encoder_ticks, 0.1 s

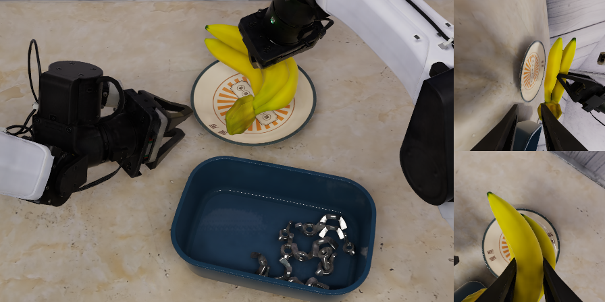R joints 29 145 143 -66 -4 -4, 504 -26 100, 33 23 -92, 54 -84 -2, 32. L joints -17 105 42 32 28 -76, 402 97 69, 58 -67 -46, 31 -34 89, 33. Camera -105 0 696, 59 4 -81, 2 -100 -3
2375,3698,3679,1296,2006,1998,32,1857,3245,2531,2415,2366,1181,33

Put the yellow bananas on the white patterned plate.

2379,3758,3791,1258,2027,2032,0,1855,3247,2529,2425,2364,1181,34
